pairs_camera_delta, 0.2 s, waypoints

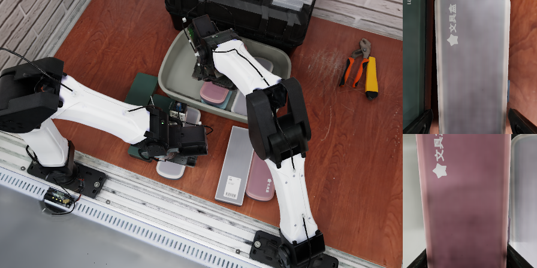R 53 -158 996, 13 10 99, 92 35 -16, 74. L -71 41 940, 9 9 99, 96 24 -11, 87. Camera 898, 0 -41 -91

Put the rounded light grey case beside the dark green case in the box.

R: position x=+0 y=+9 z=+12 rotation rx=-1.2 ry=+0.0 rz=-1.1 grip=-12 | L: position x=+1 y=+2 z=+5 rotation rx=-0.3 ry=+0.2 rz=+0.4 grip=+1
